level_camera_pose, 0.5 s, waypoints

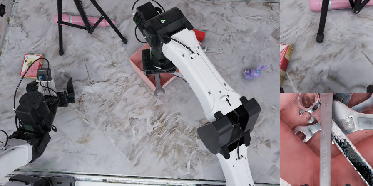R 52 624 247, 0 100 -1, 100 0 6, 36. L -293 663 227, -5 46 89, 99 13 -1, 93. Camera 732, -1 96 26, 100 1 0
R513656312500600499600500506036 L427666307495546589599513499093

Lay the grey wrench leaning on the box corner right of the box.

R513665312496600492600505504037
